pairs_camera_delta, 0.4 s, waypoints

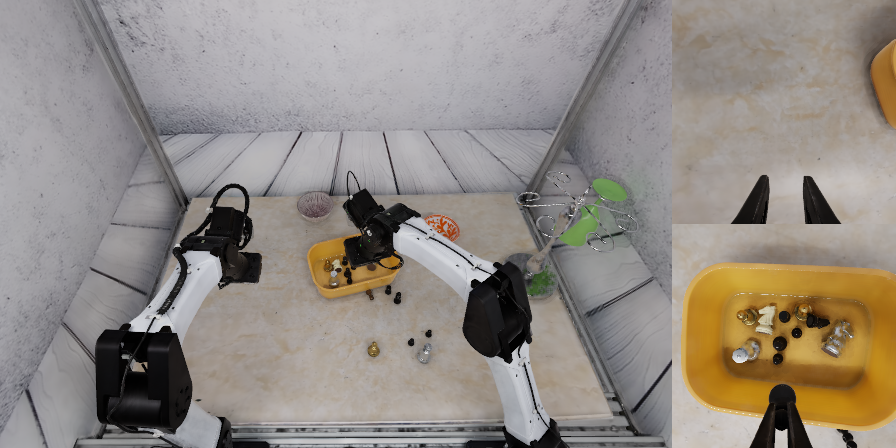R 59 86 930, -19 36 91, 94 -21 28, 11. L -214 118 885, 4 28 96, 100 5 -5, 23. Camera 887, -1 -66 -76

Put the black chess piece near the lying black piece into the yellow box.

R: position x=+4 y=+28 z=+84 rotation rx=-2.9 ry=+7.0 rz=+5.9 grip=-11 | L: position x=+0 y=-1 z=+0 rotation rx=-0.1 ry=-0.7 rz=-0.1 grip=+1
